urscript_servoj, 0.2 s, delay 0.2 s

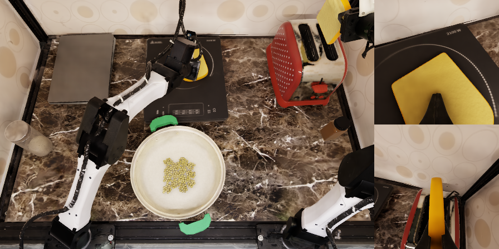R joints -17 107 114 -40 -22 -20, 523 -414 336, 86 10 -51, 18 -98 10, 11. L joints -34 142 116 -16 -9 -8, 573 -14 73, 70 -25 -66, -34 -94 0, 0. Camera -6 -8 847, 40 0 -92, 0 -100 -1
servoj([-0.2991, 1.8659, 1.9842, -0.6965, -0.3768, -0.3541]) # right
rq_move(225) # right
servoj([-0.5906, 2.4772, 2.0237, -0.2707, -0.1537, -0.1431]) # left
rq_move(255) # left

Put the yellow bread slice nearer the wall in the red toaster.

servoj([-0.3275, 1.9794, 2.1542, -0.8211, -0.3468, -0.2756]) # right
rq_move(226) # right
servoj([-0.5903, 2.4830, 2.0168, -0.2776, -0.1485, -0.1402]) # left
